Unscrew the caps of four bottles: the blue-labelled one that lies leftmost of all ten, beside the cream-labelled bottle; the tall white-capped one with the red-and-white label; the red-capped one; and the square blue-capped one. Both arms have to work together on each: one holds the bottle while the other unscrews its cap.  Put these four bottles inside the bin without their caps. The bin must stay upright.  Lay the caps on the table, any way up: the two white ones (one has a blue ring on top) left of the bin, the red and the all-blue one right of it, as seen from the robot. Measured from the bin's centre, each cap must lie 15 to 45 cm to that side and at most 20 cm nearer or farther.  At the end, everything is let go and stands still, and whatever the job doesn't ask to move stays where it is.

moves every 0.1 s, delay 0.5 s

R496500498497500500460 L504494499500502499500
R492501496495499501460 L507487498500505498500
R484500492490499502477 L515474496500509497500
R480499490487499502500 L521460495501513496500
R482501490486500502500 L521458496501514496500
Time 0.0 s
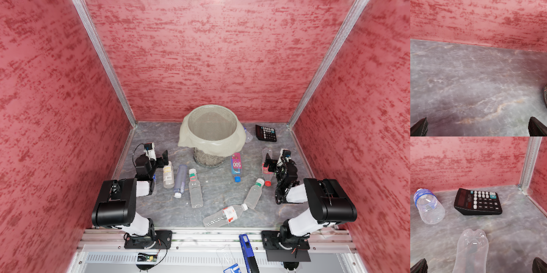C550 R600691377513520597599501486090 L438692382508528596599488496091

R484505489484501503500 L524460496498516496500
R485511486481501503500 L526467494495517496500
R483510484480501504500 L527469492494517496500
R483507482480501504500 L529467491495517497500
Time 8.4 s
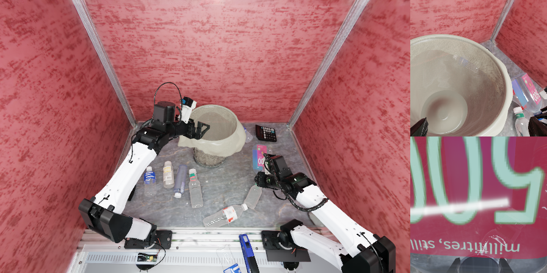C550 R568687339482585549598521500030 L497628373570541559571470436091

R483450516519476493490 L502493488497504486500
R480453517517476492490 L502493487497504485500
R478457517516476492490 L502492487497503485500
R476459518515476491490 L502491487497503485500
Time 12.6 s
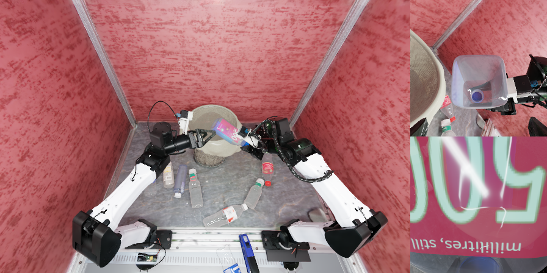C550 R543646360449567554545467583030 L509625358591506542532427440091

L506493513502496499460
L503492511502496499460
L502492509502497499460
L501493509502497499460
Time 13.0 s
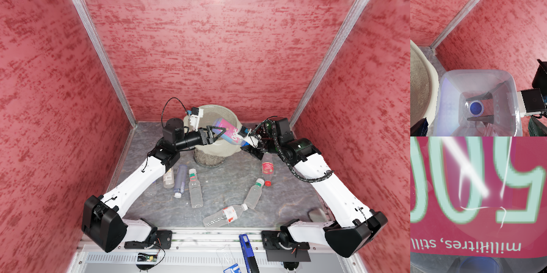C550 R543646360449567554545467583030 L517626362591507541532426441091

L501493509502497499460
L501493509502497499460
L501493508502497499460
R499501498503502499490 L500494507499496500490
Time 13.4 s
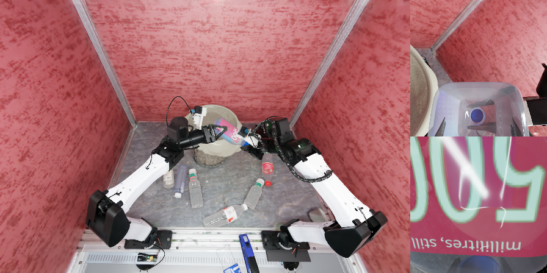C550 R543646360449567554545467583030 L520626364590507543533426441057

R499501498507504498490 L498495505496494501490
R499503497512508497490 L498497504492491502490
R500504495515511496490 L498500503488490503490
R500503495517513495490 L497501503486488503490
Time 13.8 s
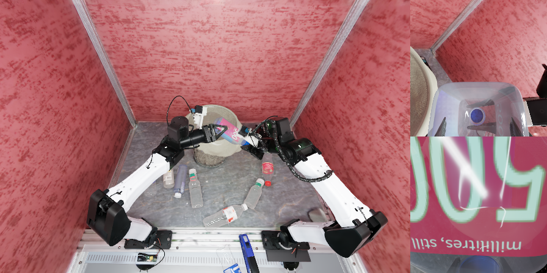C550 R543646361450567555546466582030 L521625365590506543533427441056

R499502498518513494490 L495501504485487503490
R500503499518513493490 L494502504484486503490
R500503500519513493490 L494503504483486504490
R501503500519513493490 L495503504483487504490
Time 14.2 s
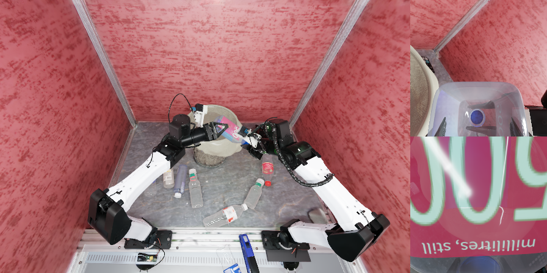C550 R544645362454562564550458576030 L521624366588510546537425445056

R502503499520513493490 L496504504483487503490
R503503499520513493490 L497504504484488503490
R503502498520513492490 L496503503484488502490
R504500498520513492490 L496501503485488502490
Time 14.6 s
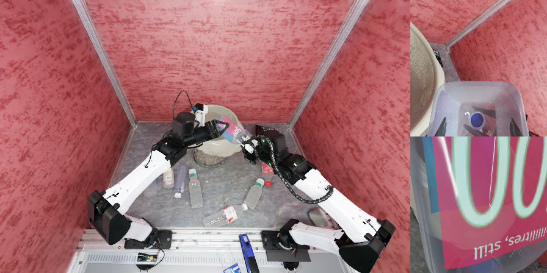C550 R544644362467550580557442559030 L521624366583520553545420460056

R504499497520513492490 L496501502485488502490
R505500497521514492490 L496501502485488502490
R504501497520514491490 L496502502484487502490
R503501497521514492490 L496504502484487502490
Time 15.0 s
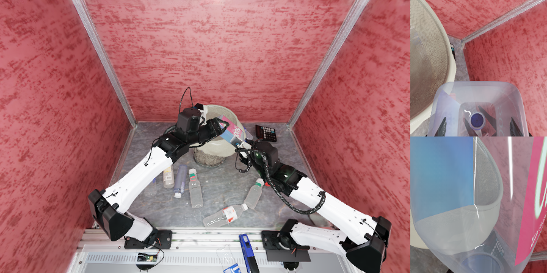C550 R544645362482533593560429537030 L521625366575534557553418479056

R503499497521514493490 L497503501484487501490
R504497495521514494490 L498501500484488501490
R506495494522514494490 L498499500484488500490
R510497492516510496490 L498497499489491498490
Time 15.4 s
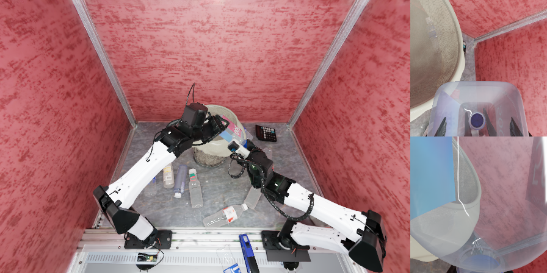C550 R546644362497514599559420513030 L520625366566545559559419496056

R512500490510506498490 L497496498493494497490
R514501489504503499490 L496494497497497496490
R512503491 L496494499498498496490
R511508493 L497497500498499497490
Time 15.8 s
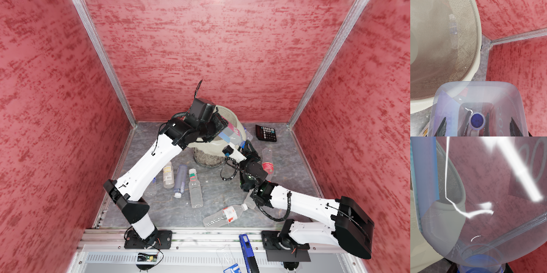C550 R545645363511493599552416488030 L520626367556558559563424516056

R512509493 L496497500498499497490
R513508494 L495496501
R511506495 L495499500
R509503496 L495502499
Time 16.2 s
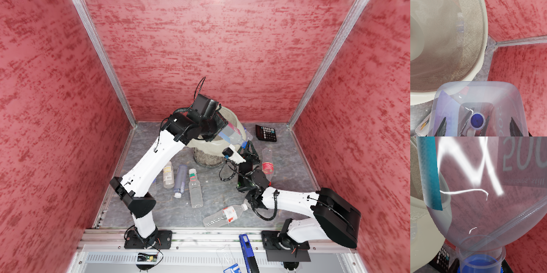C550 R547645362516482597549416476030 L519625367553562558562425523056

R507503496 L496503498
R507503496 L497503498
R507503496 L497503497
R507503496 L498503496
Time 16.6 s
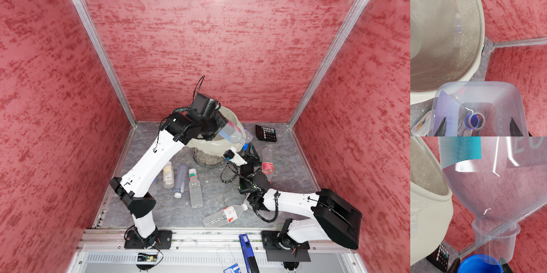C550 R549647361516482597548416476030 L519623367553560559560424524056

R506502497 L499503496
R504501499 L499503497
R502501500 L499502498
R502501500 L498501499
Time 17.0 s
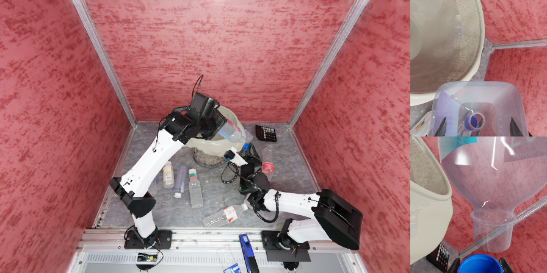C550 R549647361516482597549416476030 L518623368553560560559423525056

R502501500
hold
hold
hold
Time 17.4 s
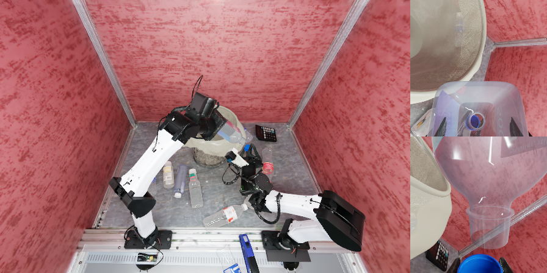C550 R550647360516482597549416476030 L518624367554561558559424525056

hold
R502504502499500502490 L497496503503501502490
R504507504498499503490 L495492506505501503490
R509514509495499507490 L490483515511503506490
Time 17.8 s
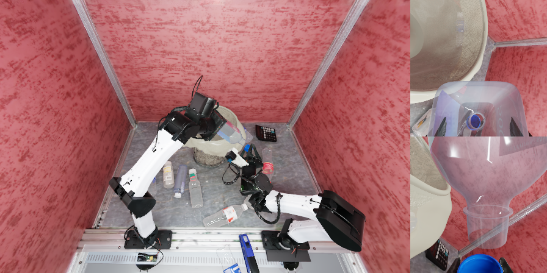C550 R551647360516482597549416476030 L518624367554562558560424526056

R512521514493497510490 L487476523516505508490
R513528518491495512490 L485478531519507512490
R511534520489493513490 L486487535519508516490
R508538521488492514490 L488497537518510519490
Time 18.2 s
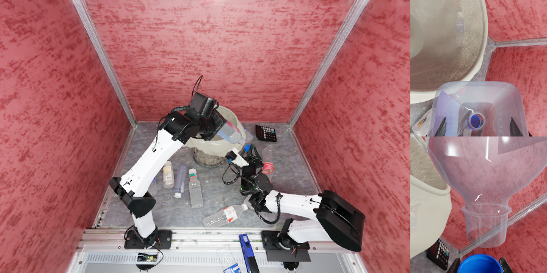C550 R551647360517482597550417476030 L518624367553562558560424526056

R507538521488491516490 L490502537517512521490
R506538521488491517490 L492510535516514522490
R506538521488491517490 L495515533515515523490
R504537521488490517490 L499524530512516524490
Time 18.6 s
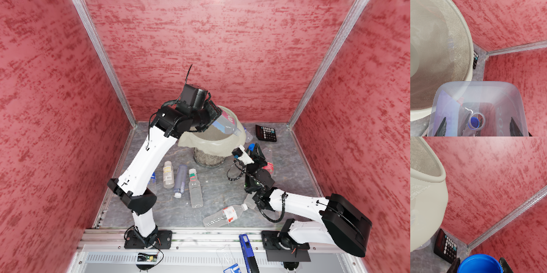C550 R557651364520488597559422479030 L512614373553554566563423512056

R503538522488490517490 L503528530511517524490
R501540523488490517490 L507534529510518524490
R499540524487491518490 L507537526508518524490
R498537524488491518490 L509539522507518524490
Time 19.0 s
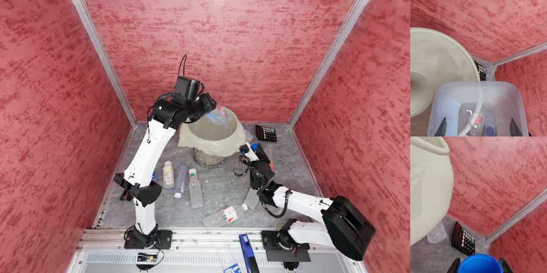C550 R563660370517500599572431488030 L506613384549551571576435495056

R497532526489491519490 L511543521506517525490
R496528527490492519490 L513546518505517525490
R494527528490492519490 L514548515504516526490
R492528527490493519490 L515550512503515525490
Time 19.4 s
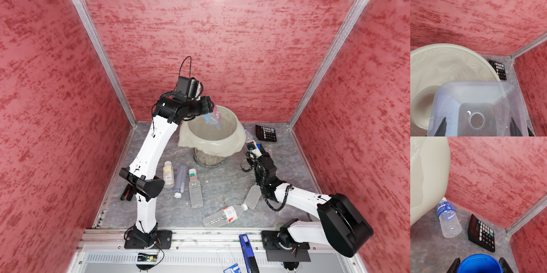C550 R568670377511513599583444498030 L504621391547557568587455479056

R492529527489493518490 L514552511501513525490
R492529527488494517490 L514555509499511521490
R492529527488494517490 L513555510497508517490
R490530527488495516490 L510555510495505513490
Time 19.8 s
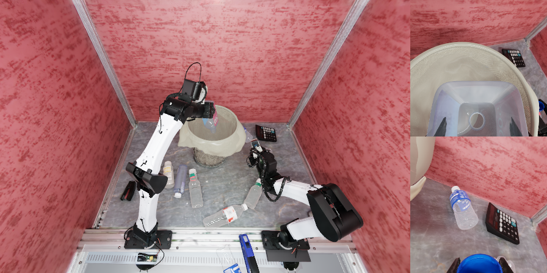C550 R571681384504525597591459507030 L506631396544563564590475463056

R489533526487495516490 L510552513495503510490
R489535523487496514490 L511554512494503508490
R490535521488496512490 L511555512494502507490
R491538516491497508490 L511556511493502507490
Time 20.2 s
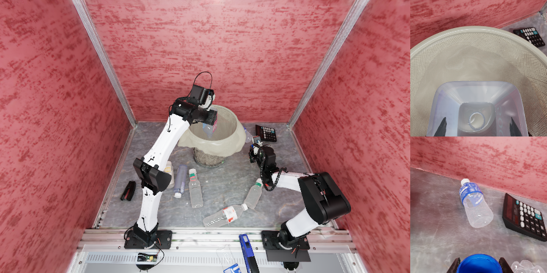C550 R571689391496535594596477513030 L508644398538571559588493453056

R493539513493498505490 L511555511494502506490
R494529508496498503490 L510542508496502505490
R495522509 L509540507496502505490
R496514511503498502490 L509535507497502504490
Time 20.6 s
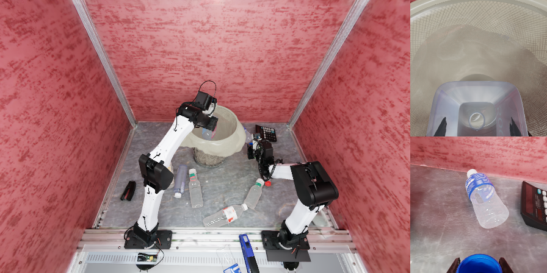C550 R570697399489543590598491516030 L509655399533577554587497451056

R496516512503498501490 L509536507496502504490
R497513510 L508532505497502504490
R497510509 L508531504496502504490
R497506510503499501490 L507527504497502504490
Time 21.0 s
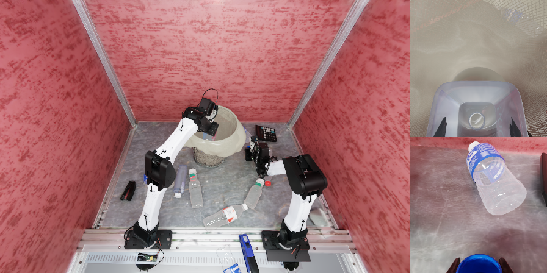C550 R568710401486552584598499518030 L510669401529583547587498451056

R497508509 L507526504497502504490
R498510508 L507524503498502503490
R498510507 L507521503498501503490
R498508506 L506518502499501503490
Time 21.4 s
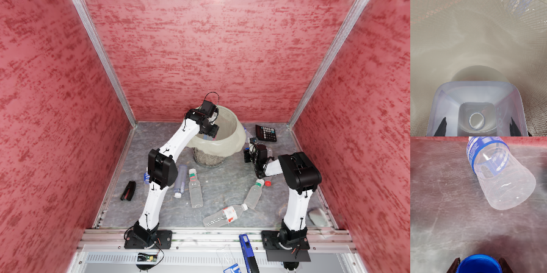C550 R568715402485551584598499518030 L510675403528585545587498451056

R498508506 L507520502498502503490
R498509506 L507521503498501503490
R498508506 L507520502498502503490
R498507505 L506517502499502503490
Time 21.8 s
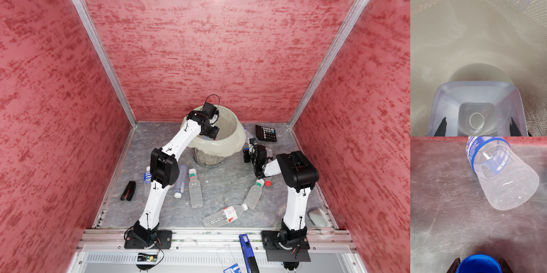C550 R568717403485550585598500518030 L511680403526587543587498450056

R498504505501499500515 L506513501500502502522
R498503506501499500516 L506511501500501502522
R498504505500499500514 L506511501500501502518
R498505505 L505512500
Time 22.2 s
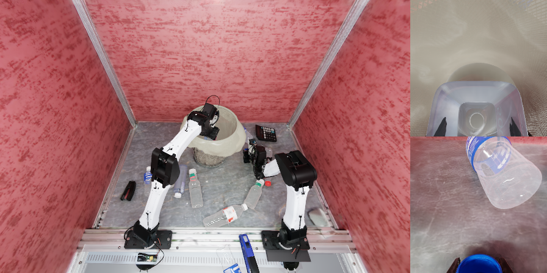C550 R568718403484550585598500518030 L511682404526587542587498451056

R499505503 L505511500
R499504501 L503511500
L501509500
L500504501
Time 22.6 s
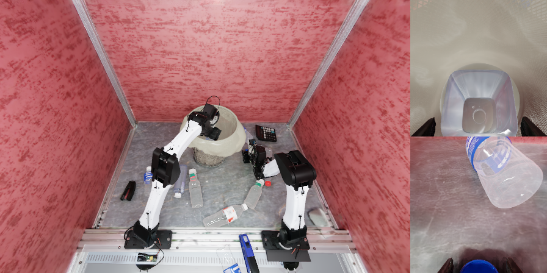C550 R568718403484549586598500518043 L511683404526587542587498450076

hold
hold
hold
hold
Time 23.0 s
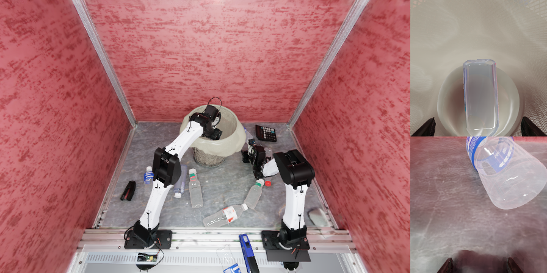C550 R567720404484549585598500518044 L513685404525588541586499450077

hold
R501496499 L499491499501500499500
R501492498 L498483497502500499500
R501481495 L496462495506501497500
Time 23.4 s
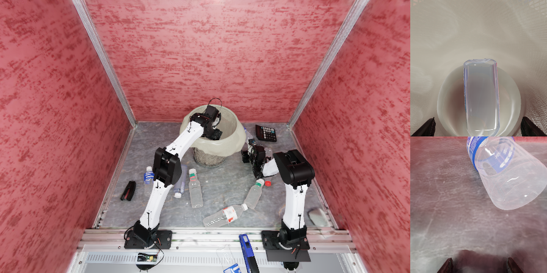C550 R567720404484549585598500519044 L512686404524588541586500450077

R501469492 L494442492510501495500
R502458489 L492419490514501493500
R502465490 L493426490512500494500
R503471487499498500500 L492421490513500493500
R505483483496496499500 L491430490511500494471
R507483480496494499500 L490434487510500495471
R507479481497492500500 L489433486510500495484
R506476479498489501500 L481433483508501494500
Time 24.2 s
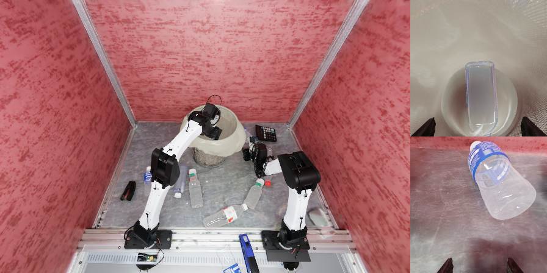C550 R567711404484547587598500518044 L512677403527585546586500449077

R505475476497486501500 L474435480506501493500
R503474473497484501500 L465446475501502493500
R500474472497482501500 L458455474497502492500
R496475471496481502500 L455464472494502492500
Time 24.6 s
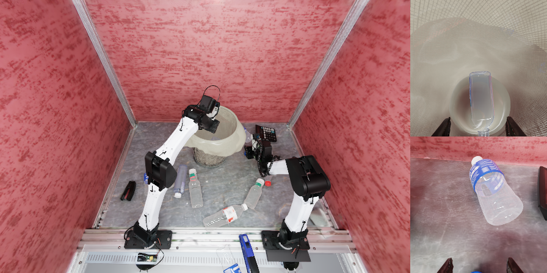C550 R569704402481547586598501521044 L511661402531579553586501449048

R494476471495481502500 L457470470493502492500
R491472473496480502500 L460476468492502492500
R489466475498480502500 L461480466491502492500
R487463476498480503500 L461487466490501492500
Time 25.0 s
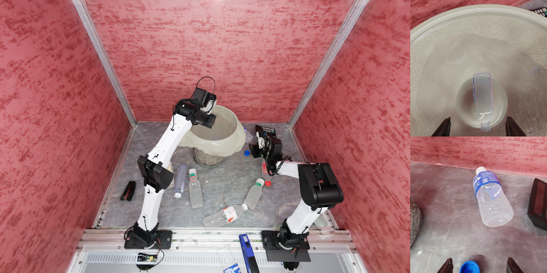C550 R573695399473547584596503529044 L507650400534576556586500448048

R485463475498481503500 L462492467489500493500
R482463475497481503500 L463498467489498493500
R479463474497481503500 L465500468490497494500
R477463474497483503500 L465504468490496494500
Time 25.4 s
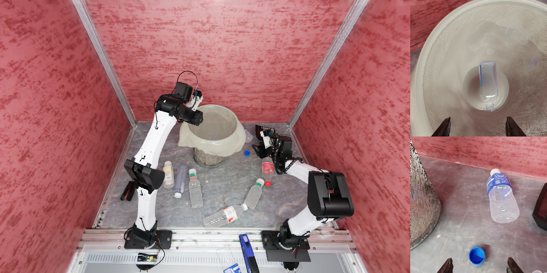C550 R574687393458548577589506544044 L491643395537578551586491451048

R476463474497484503500 L466503471492495495500
R474464475496486502500 L468507473492494496500
R471463477497486502500 L470510474492493496500
R469465477497488501500 L471513476493492497500
